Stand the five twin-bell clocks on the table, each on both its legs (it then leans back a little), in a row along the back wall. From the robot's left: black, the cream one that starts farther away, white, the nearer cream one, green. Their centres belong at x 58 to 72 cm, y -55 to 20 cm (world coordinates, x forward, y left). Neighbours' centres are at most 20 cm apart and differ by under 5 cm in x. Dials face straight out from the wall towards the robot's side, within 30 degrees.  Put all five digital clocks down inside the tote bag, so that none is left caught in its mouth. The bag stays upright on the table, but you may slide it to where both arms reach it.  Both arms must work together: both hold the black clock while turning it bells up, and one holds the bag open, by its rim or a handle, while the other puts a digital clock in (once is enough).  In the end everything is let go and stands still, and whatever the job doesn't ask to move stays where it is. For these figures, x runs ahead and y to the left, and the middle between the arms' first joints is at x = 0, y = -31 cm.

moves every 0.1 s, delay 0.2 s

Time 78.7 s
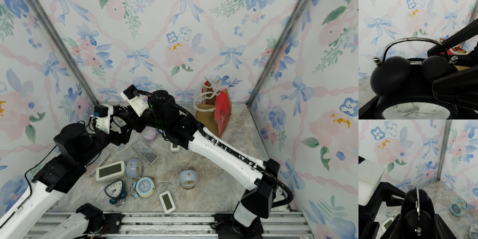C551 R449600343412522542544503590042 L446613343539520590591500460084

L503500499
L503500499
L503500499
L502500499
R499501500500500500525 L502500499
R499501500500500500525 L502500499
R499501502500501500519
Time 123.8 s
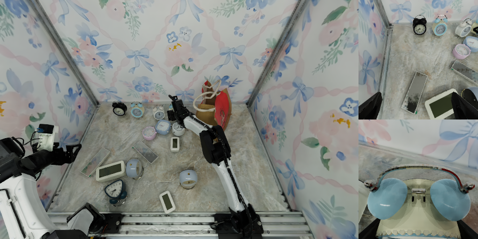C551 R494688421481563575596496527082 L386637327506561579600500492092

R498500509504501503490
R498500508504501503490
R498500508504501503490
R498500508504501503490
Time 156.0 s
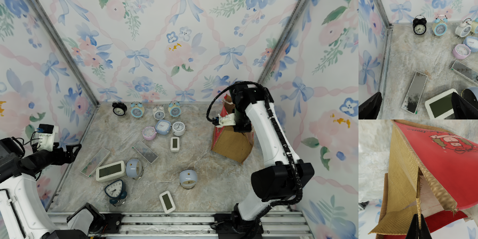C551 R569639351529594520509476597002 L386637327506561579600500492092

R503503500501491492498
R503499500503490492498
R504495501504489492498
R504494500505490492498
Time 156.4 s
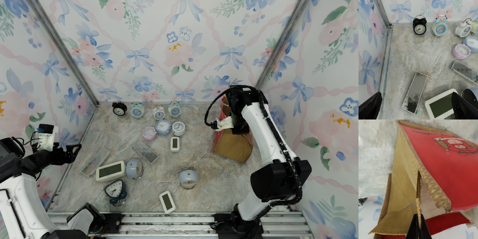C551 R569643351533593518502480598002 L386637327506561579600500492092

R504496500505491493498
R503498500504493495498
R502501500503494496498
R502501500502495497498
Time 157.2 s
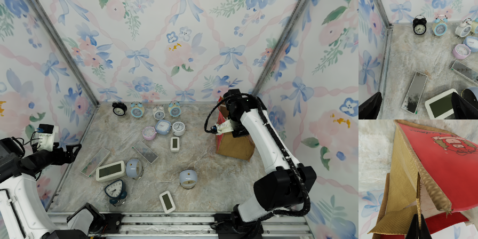C551 R570644351538589526491476597002 L386637327506561579600500492092

R500508497498497499499
R500508496497497499498
R500507496496497499498
R500507495496497500498
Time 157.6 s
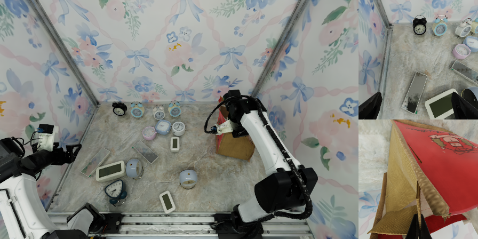C551 R570644352539588528490474596002 L386637327506561579600500492092

R500507495496497500499
R500507495496498500499
R499506496497498500499
R499507496496498500499
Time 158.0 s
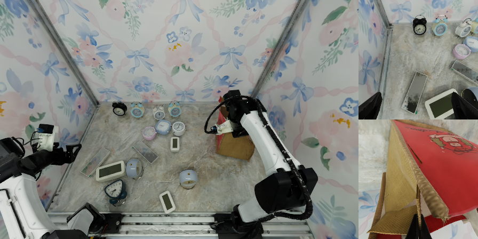C551 R570644352539587529489473596002 L386637327506561579600500492092

R499506495496498500498
R499506495496499501499
R499506495496499501499
R499506495496499501499
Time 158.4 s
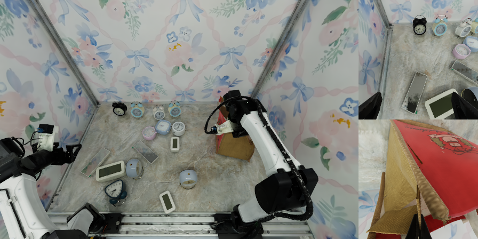C551 R570644352540587529489473596002 L386637327506561579600500492092

R499506495496499501498
R500503497498500500540
R501501499500501500540
R501499500501502501537
R500495503503502501512
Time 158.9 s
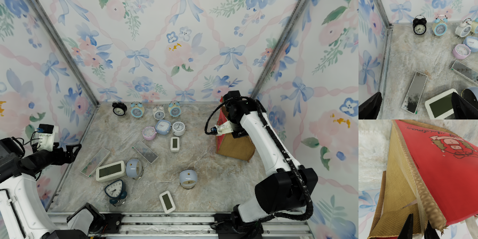C551 R570645351540587528488475596028 L386637327506561579600500492092

R500493502503502502506
R499490502503502503500
R496484500504502505500
R494477500505502508500
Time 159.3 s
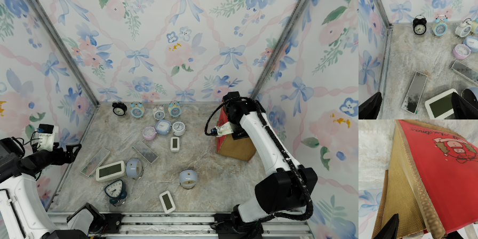C551 R570646351540588527487476596052 L386637327506561579600500492092

R494470499506503512500
R494468497507504515500
R496472495507506519500
R497476493506508523500
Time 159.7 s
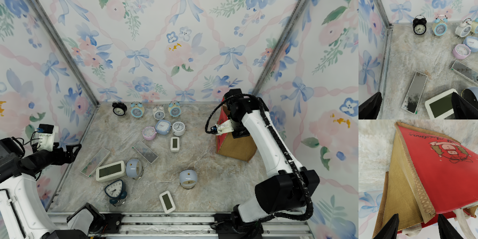C551 R569642350534589528488474596052 L386637327506561579600500492092

R497477493507508524500
R496476494508508524500
R494478495508507520500
R493478497508505517500
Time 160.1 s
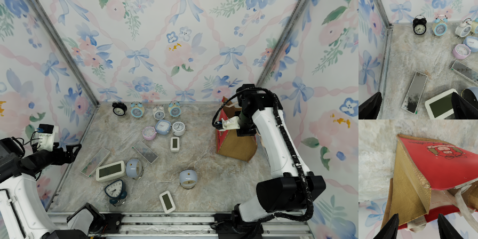C551 R570638349520594527500473596052 L386637327506561579600500492092

R493480499507504512500
R494481500507503508500
R495482500507503505500
R497483501507503504500
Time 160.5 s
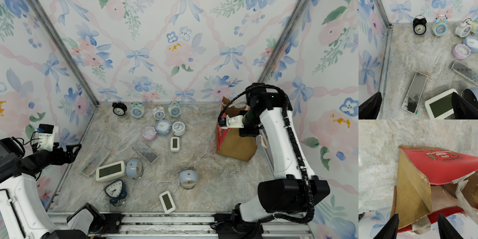C551 R570637347509596527507472596052 L386637327506561579600500492092

R498483501507503504500
R498485501506503503500
R499489500504502502500
R500496500
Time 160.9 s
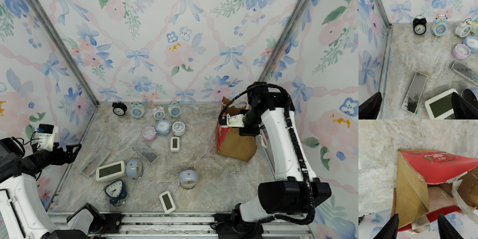C551 R569635347507595530509469595052 L386637327506561579600500492092

hold
R501502501
R501502501
R500502501
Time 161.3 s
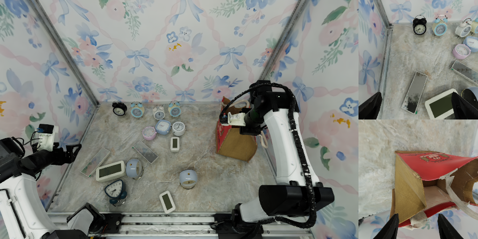C551 R569632347506594533511467594052 L386637327506561579600500492092

R500502501
hold
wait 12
R502500501501502501460
R503499501502503502460
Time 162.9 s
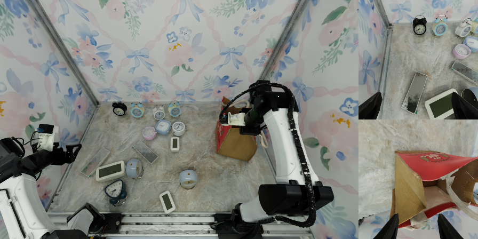C551 R569633348506594532511467594052 L386637327506561579600500492092

R504498504505508505467
R506497506508512508488
R507497509511516512500
R507493509514518514500
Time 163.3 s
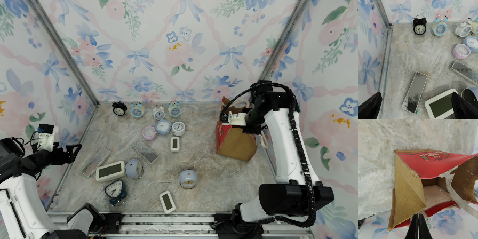C551 R570633348506594533515467593001 L386637327506561579600500492092

R507489510516519516500
R506486511517519517500
R506486512518519517500
R506487512518519518500
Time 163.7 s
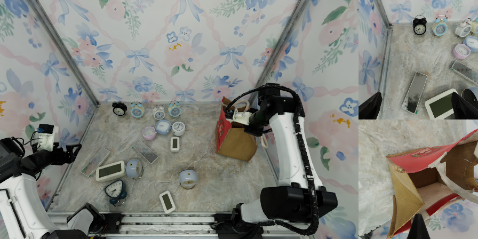C551 R574634350502592540536462585000 L386637327506561579600500492092

R507487512518518518500
R508485512519518518500
R509484512520517518500
R508483511520517518500
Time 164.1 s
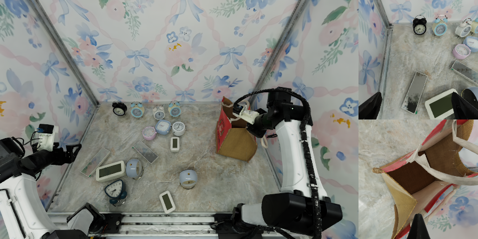C551 R578633351498586550559460571000 L386637327506561579600500492092

R509482511520516518500
R509481510521516519500
R510481509521515519500
R510480508522515519500
